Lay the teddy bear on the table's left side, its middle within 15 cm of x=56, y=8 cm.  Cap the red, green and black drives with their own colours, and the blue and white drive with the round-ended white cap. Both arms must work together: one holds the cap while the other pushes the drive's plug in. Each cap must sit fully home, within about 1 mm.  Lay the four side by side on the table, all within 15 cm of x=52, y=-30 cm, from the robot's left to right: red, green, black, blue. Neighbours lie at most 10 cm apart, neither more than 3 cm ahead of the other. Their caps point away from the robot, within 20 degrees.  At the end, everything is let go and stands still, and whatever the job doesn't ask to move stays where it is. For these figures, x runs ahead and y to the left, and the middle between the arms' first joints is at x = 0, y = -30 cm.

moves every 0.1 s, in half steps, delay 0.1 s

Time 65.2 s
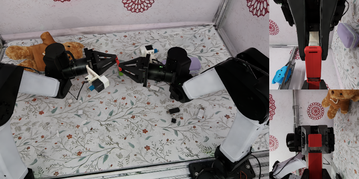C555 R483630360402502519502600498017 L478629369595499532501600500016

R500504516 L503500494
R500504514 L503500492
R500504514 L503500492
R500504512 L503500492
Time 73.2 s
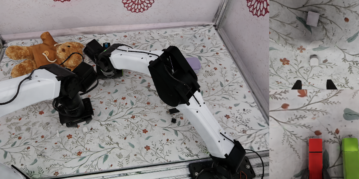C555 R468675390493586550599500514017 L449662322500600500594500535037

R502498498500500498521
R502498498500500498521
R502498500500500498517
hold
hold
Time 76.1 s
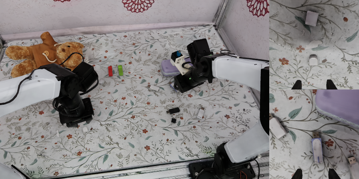C555 R541664367476590536585501553036 L449662322501600500594499535037

R495484520515486506500
R491482521515490506500
R491484521514492504500
R493484521514494504500
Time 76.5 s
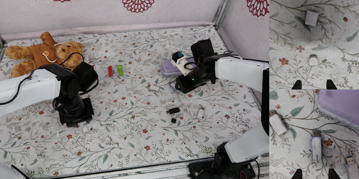C555 R541664366474589537583501556036 L449662322501600500594499535037

R493484521514496504500
R495486520512498504500
R496490514508498503500
R499496508
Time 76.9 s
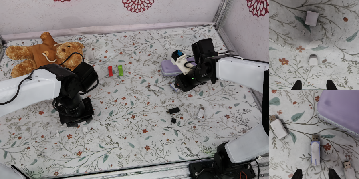C555 R541662369472587541582499557036 L449662322501600500594499535037

hold
hold
hold
hold
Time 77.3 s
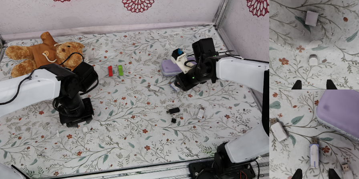C555 R540662369471586541581499558036 L449662322501600500594499535037

R500506500 L500506500
R498512502 L500510500
R497526504 L498526500
R495542507498498500500 L496540499
R493556507 L494552497
R493558509496496499500 L493556495
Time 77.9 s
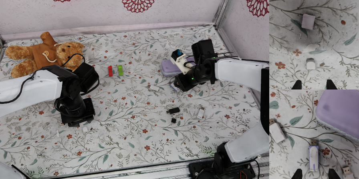C555 R540666370471587541581499558036 L450666323501600501594499535037

R493548509 L495550495
R493538509 L494544497
R493530505 L496534497
R496526503 L495530495
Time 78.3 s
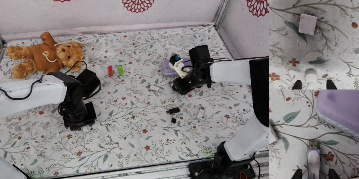C555 R540672371471587541581500559036 L450672323501600501594499535037

R498520502 L493522493
R498516500 L491516491
R496514497 L491514489
R497514496 L491512489
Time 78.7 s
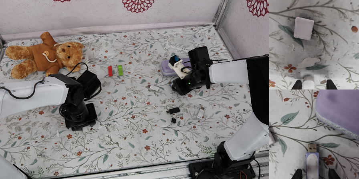C555 R540672372471586542581499559036 L450673324502600502594498535037

R499516494 L490512487
R501514494 L488512486
R501508496 L489510489
L495506493
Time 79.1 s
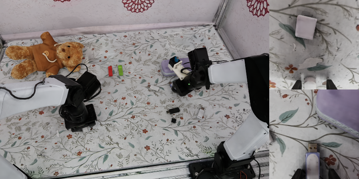C555 R540674371471587540581500559036 L450674322501600501594499535037

L498502498
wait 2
L498502500
L496502499
L496502501
L496500501
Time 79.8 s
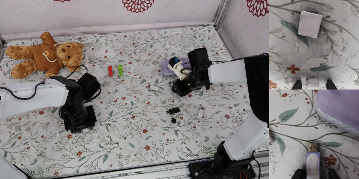C555 R540674371471587540581500559036 L449675322501600500594500535037

L496500503
L496500503
L496500503
L497498504
hold
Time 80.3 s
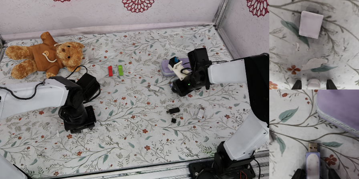C555 R540674371471587540581500559036 L449675322501600500594499535037

hold
hold
R500500500500500500464 L500498502502500500463
R500500500500500500464 L500498500502500500463
R500500500500500500485 L500498502502500500485
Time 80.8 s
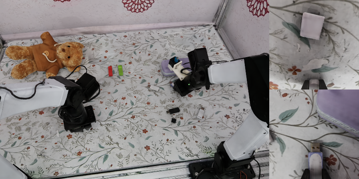C555 R540674371471587540581500559016 L449675322501600500594499535016

R500500500500500500485 L500498500502500500485
R500500500500500500485 L500498500502500500485
R500494500 L500494500
R500488500 L500488500
R498472500 L500472500
R498458500 L502458500
R484436496504508517490 L510440513506492487490
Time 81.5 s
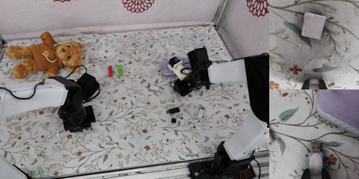C555 R540674371471588539581501559016 L448674322500600500594500535016

R471420494510516532490 L519428527513486476490
R440410484510526564490 L534420547523476451490
R417414471506534592490 L548418561529470433490
R392416462493530616490 L566418579534470414490
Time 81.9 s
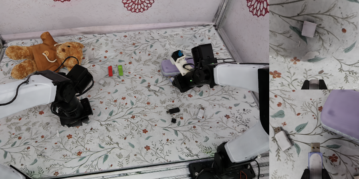C555 R534663368457577547584516551016 L450663328516598512588481543016

R377402468487524631490 L578422585537474404490
R368382476478508636490 L585420590538482398490
R366368476472494637490 L592408597542490395490
R370362475463476626490 L595392605548500395490
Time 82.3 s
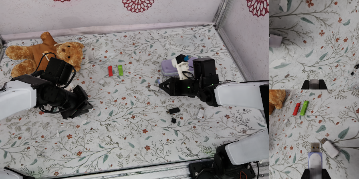C555 R517656362423546545563568537016 L457657338551581530564441549016

R375364465457462615490 L594380609554508396490
R388366463457452593490 L591378607555520404490
R400368463461446578490 L584378598554526410490
R417374473472448559490 L576376585555532422490
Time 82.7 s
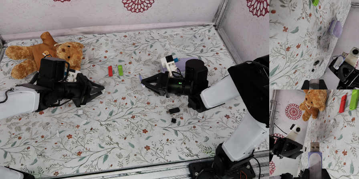C555 R499645357403514520517597519016 L468649354578545543531412535016

R430390477478452545490 L565374571557534433490
R450416481482462530490 L555374560555534447490
R461436487485470520490 L546376548554530457490
R474456497490482511490 L532396530544526470490
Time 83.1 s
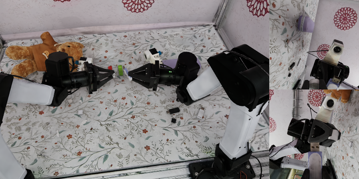C555 R489634355400497499497600509016 L476640365591515539510402517016

R483470504495490507490 L524420517535522476490
R489480507499496506490 L517442506526518485490
R493484507 L512460502519514490490
R493484507 L506468499515510494490
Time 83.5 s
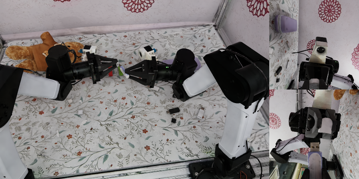C555 R488633355400495493495600505016 L478634368594505534503400506016

R495482505 L506472499513508494490
R495482505503502504490 L506474501511508495490
R495484505 L504476501511506495490
R495484505 L504482501511506495490
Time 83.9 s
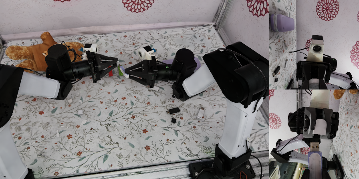C555 R488632355400495493495600504016 L479631368595502532501400503016

R495486505 L502490498506504497490
R497490506 L500496500
R499494506
R499496504
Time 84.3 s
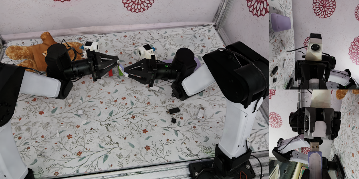C555 R487631356400494493493600506016 L479630368595500530500400500016

hold
hold
hold
hold
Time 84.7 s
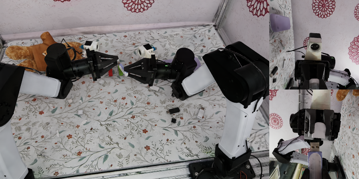C555 R487631356400493494493600506016 L479630368595500530500400500016

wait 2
R498500502
R497502506500504500490
R497500508
R497502510500508500490
R496502512498508500490
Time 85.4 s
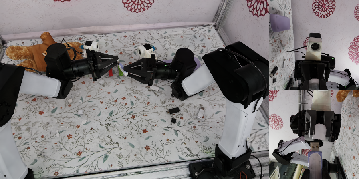C555 R487630357400493496493600506016 L479630368595500530500400500016

R494504511498508500490
R497504510498506498490
R499504506
R499504506
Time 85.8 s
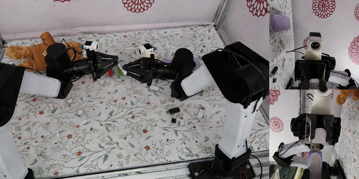C555 R486631358400493498493600505016 L479630368595500530500400500016

R499502504
hold
hold
hold
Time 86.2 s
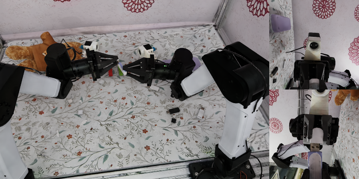C555 R486631358400494499494600505016 L479630368595500531500400501016

R502496502
R502494500
R500494500
R500494500
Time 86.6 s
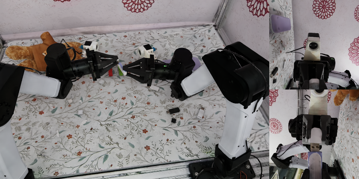C555 R486631358400494499494600505016 L479630368595500531500400501016

R500496500
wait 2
R502498498
R503498494
R503498490
R504500488
R506504487500496500490
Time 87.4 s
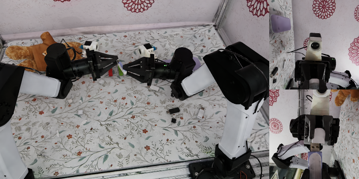C555 R486630358400493499493600506016 L479630368595500531500400501016

R508508487500494498490
R510510485500490498490
R511510481501486496490
R509510481501488496490
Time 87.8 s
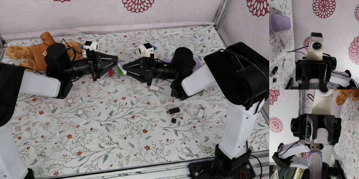C555 R486630357400494498493600506016 L479630368595500530500400501016

R508508485500490498490
R506508489498492498490
R506508489498492498490
R505508491498494498490
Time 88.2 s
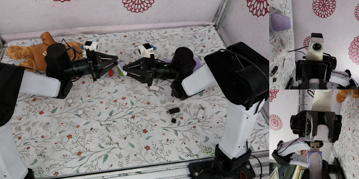C555 R486630356400494496494600507016 L479630368595500530500400501016

R505508491498494498490
R505508493
R505506495
R503506496
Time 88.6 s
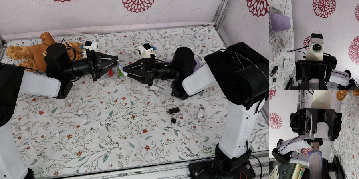C555 R487630356400494494494600507016 L479630368595500530500400501016

R501506496
R500506498
R500504498
R500504498
R500504500
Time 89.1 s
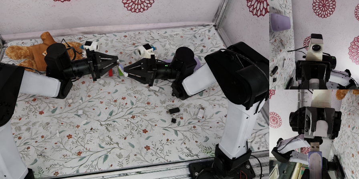C555 R487631355400495493494600506016 L479630368595500530500400501016

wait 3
R497502504498504500490
R497502508498506500490
R494502511498510500490
R494502517498512502490
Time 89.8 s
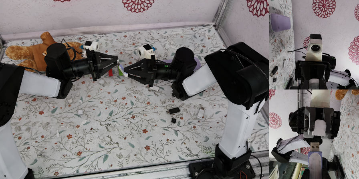C555 R487631356400495494494600506016 L479630368595500530500400501016

R493502519498512502490
R492502517498512500490
R492504513498510500490
R493504509498506500490
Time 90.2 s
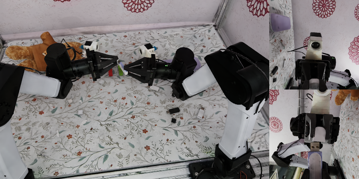C555 R487630358400494499494600506016 L479630368595500530500400501016

R495504507
R497504506
R497504506
R497504506
R497504506
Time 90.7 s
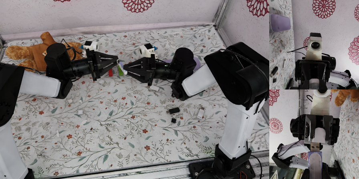C555 R487630358400494500494600506016 L479630368595500531500400501016

R497504506
R497504504
R497504504
R499504504
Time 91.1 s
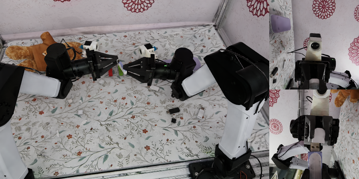C555 R486631358400494501494600506016 L479630368595500531500400500016

R499502504
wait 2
R500502500
R501500496
R503500492
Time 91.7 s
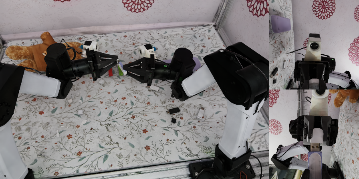C555 R486631358400494501494600505016 L479630368595500531500400500016

R503500490
R506500489500496500490
R508498487500492500490
R510498485500488500490
R508498483500484500490
R506496483500484500490
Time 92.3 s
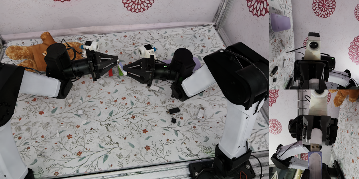C555 R486632357400495499495600504016 L479630368595500530500400501016

R506494487502488500490
R506490489504490503490
R505488491504492503490
R505488491504492503490
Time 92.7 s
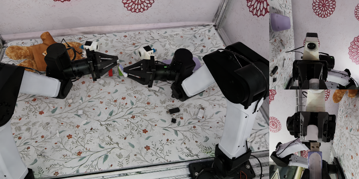C555 R487633357400495497495600503016 L479630368595500530500400501016

R503488492504494503490
R501490494
R501494496
R500496498
